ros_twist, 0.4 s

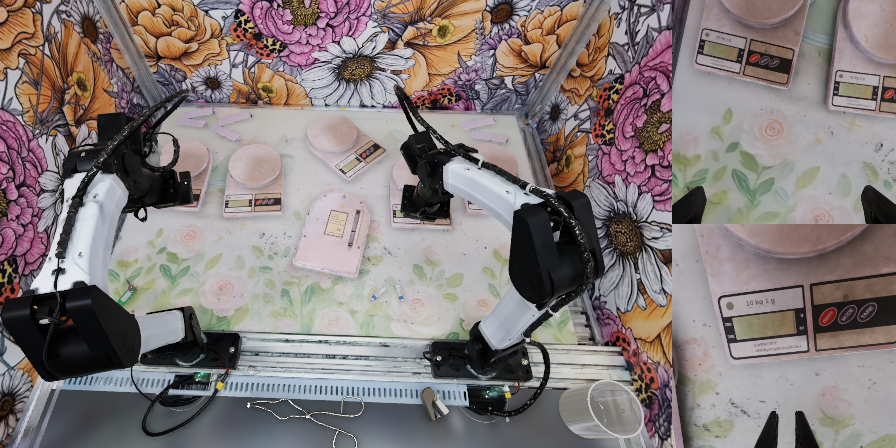R 307 -184 90, 17 -1 -98, -13 -99 -1, 11. L 266 362 194, 40 8 -91, 21 -98 0, 93. Camera -167 -12 842, 51 2 -86, 4 -100 0

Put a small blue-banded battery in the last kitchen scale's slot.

right_twist: {linear: {x: -0.099, y: 0.057, z: 0.001}, angular: {x: 0.00, y: 0.06, z: -0.34}}
right_gripper: {position: 0.019}
left_twist: {linear: {x: 0.000, y: 0.000, z: 0.000}, angular: {x: 0.00, y: 0.00, z: 0.00}}
left_gripper: {position: 0.093}
